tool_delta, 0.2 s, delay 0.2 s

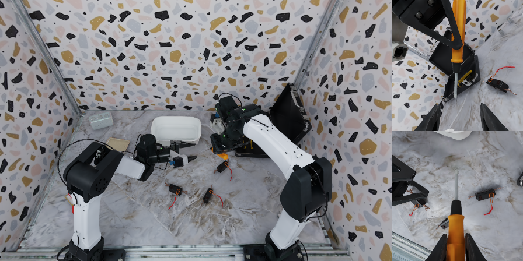R 99 656 471, -24 96 16, 92 17 36, 20. L 7 701 498, 98 3 19, 9 79 -61, 51. Camera 855, 2 75 66, 100 -3 0

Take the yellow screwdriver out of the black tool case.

R491487498504494502480 L500500500500500500499
